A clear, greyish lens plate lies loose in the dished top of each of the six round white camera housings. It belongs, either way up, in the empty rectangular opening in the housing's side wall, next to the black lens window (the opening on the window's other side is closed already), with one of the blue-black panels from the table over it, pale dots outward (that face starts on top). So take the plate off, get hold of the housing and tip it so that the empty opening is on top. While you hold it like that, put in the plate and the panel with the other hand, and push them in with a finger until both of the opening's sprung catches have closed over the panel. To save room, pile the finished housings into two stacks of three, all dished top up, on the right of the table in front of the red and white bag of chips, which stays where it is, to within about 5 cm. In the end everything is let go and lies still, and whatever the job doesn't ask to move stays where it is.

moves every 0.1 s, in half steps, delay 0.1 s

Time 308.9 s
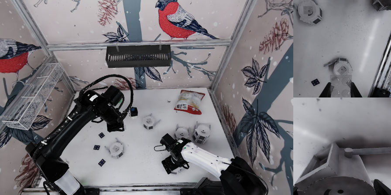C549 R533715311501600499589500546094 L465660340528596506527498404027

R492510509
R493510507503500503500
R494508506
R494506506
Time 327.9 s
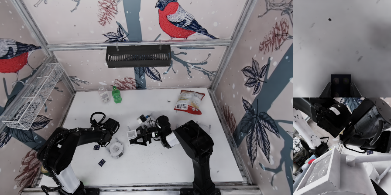C549 R473685338403500474479558579078 L418721359456577546571499570027

L501504496497500500495
L500504494497500500505
L499504496
L499502496
L499504496
L500504494
L501504496
L500504494
L500504494
L499484493
L497464492496500501500
L510446490497516500500
L521428487499532501500
L531412491504544501500
L540406497510550501500
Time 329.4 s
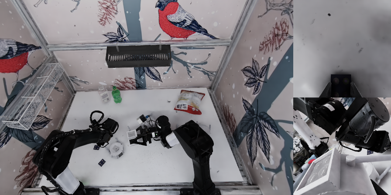C549 R473685338403500474479558579078 L420718356461581544577503563027

L542410500511552503500
L542416497511554503500
L542420497511554503500
L545418497511554503500
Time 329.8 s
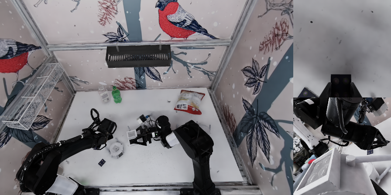C549 R473685338403500474479558579078 L426708354476581553591500541027

L548416497513554501500
L548416494511554500500
L548414494513554498500
L549412495514554500500
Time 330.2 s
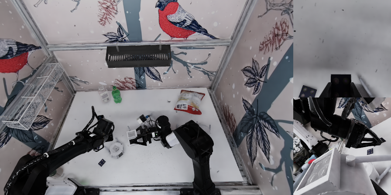C549 R473685338403500474479558579078 L433701351492581558599499514027

L555408498516554498500
L558402501517554497500
L558398501518554496500
L557398500520554494500
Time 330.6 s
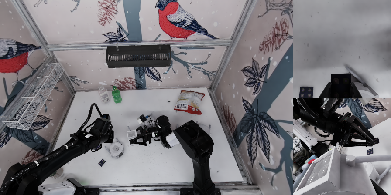C549 R473685338403500474479558579078 L440694349509582556599499487027

L558398495518554493500
L559400494518554493500
L561398492518554493500
L561400490518556493500
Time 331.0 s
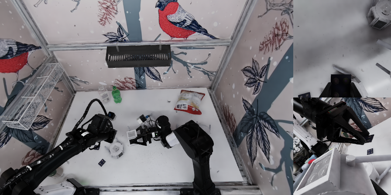C549 R473685338403500474479558579078 L448686347525582552592497461027

L559402488518556493500
L561406487518556493500
L562412485517556494500
L562418483516556493500
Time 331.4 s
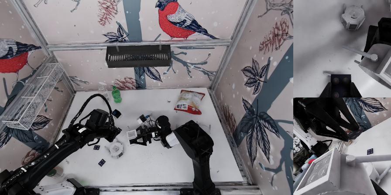C549 R473685338403500474479558579078 L456677345540580544578495437027

L563420481516556493500
L565422480516554493500
L548434485516540493500
L545446486516536493500
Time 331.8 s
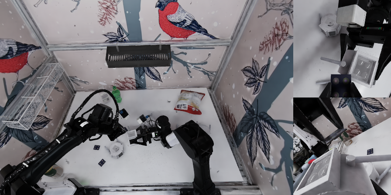C549 R473685338403500474479558579078 L465671342552579532558495419027

L541454487514534491500
L547452490515534490500
L537450497515524490500
L525458500517520491500
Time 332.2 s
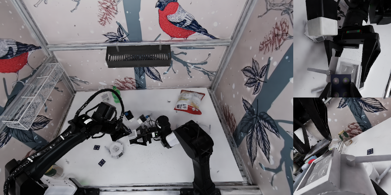C549 R473685338403500474479558579078 L471671340557579522544493410027

L518466501517518491500
L516472504517518491500
L516476504515516490500
L514480506514516491500
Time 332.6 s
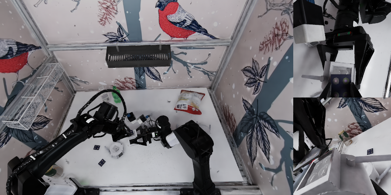C549 R473685338403500474479558579078 L473671338560578517535494407027

L514482506514516491500
L514482508514514491500
L510478510514508491500
L507472513514504491500
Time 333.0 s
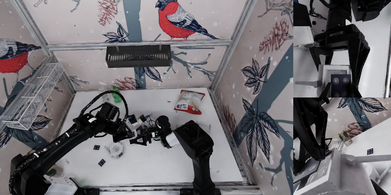C549 R473685338403500474479558579078 L475673337561578512527493404027

L506468514514502491500
L507468516514500491500
L506468517514500491500
L506468517514500491500
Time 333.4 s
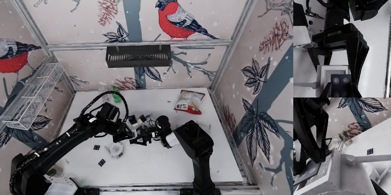C549 R473685338403500474479558579078 L475674337561578511526493404027

L506470514514500491500
L504472510511500494500
L503476506508500494500
L500478503507498496500
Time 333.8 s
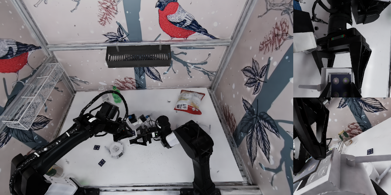C549 R473685338403500474479558579078 L475673339563576514526496403027

L501482501506498497500
L501488501
hold
hold
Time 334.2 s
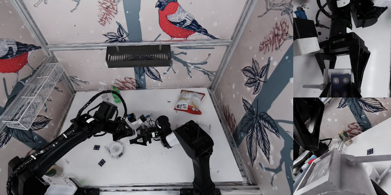C549 R473685338403500474479558579078 L475670339565575516525498403027

L499504501
L499504501
L497504503
L497504503
L499504501
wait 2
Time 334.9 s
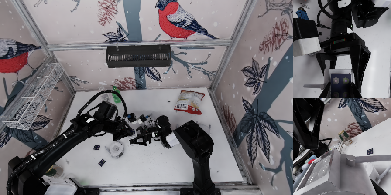C549 R473685338403500474479558579078 L475670339564575516526499403027

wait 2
L500508500
L500514500
L500520503
L500522500
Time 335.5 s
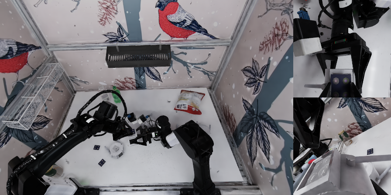C549 R473685338403500474479558579078 L475669340564575517527499404027

L497528497
L497532494
L497528494
L499522496
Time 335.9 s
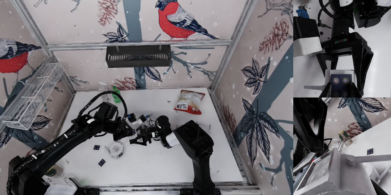C549 R473685338403500474479558579078 L476671340565574517526499404027

L499516496
L499516496
L497516494
L496516496
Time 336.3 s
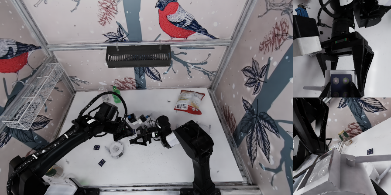C549 R473685338403500474479558579078 L476672340565574518526500404027

L496514496
L499508496
L500504497
hold
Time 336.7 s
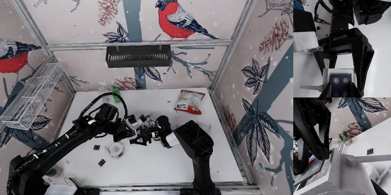C549 R473685338403500474479558579078 L475673339564575517526499404027

hold
hold
L500500500500502500514
L500500500500502500505
hold
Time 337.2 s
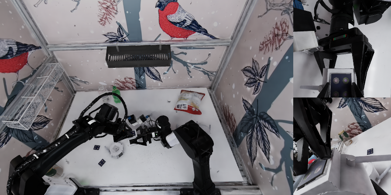C549 R473685338403500474479558579078 L475674339564575516526499404034

L501500499500502500495
hold
hold
hold
L501492499
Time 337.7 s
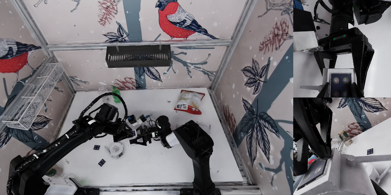C549 R473685338403500474479558579078 L475674339564575516526499404032

L500486497
L501482499493496510500
L500478500490492521500
L499482504489486528500
